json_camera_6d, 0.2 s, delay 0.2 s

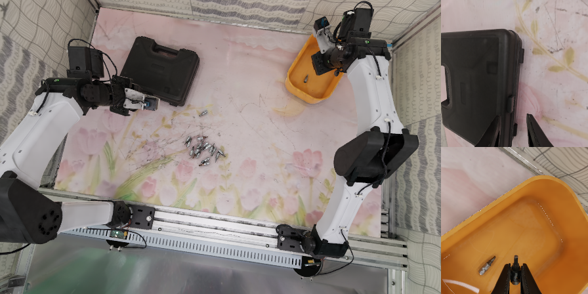R 336 -289 717, 5 -31 95, 92 -37 -16, 10. L -245 -156 667, 37 -17 91, -21 94 26, 30. Camera 738, 0 -17 -99
{"right": {"position": [0.336, -0.289, 0.717], "rotation": [-0.400, -0.878, -0.262, 0.915, -0.368, -0.165], "gripper": 0.010}, "left": {"position": [-0.245, -0.156, 0.667], "rotation": [0.903, 0.290, -0.316, -0.209, 0.942, 0.264], "gripper": 0.030}}

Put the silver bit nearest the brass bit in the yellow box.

{"right": {"position": [0.344, -0.309, 0.750], "rotation": [-0.394, -0.862, -0.317, 0.917, -0.350, -0.190], "gripper": 0.000}, "left": {"position": [-0.245, -0.156, 0.667], "rotation": [0.903, 0.290, -0.316, -0.209, 0.941, 0.264], "gripper": 0.030}}
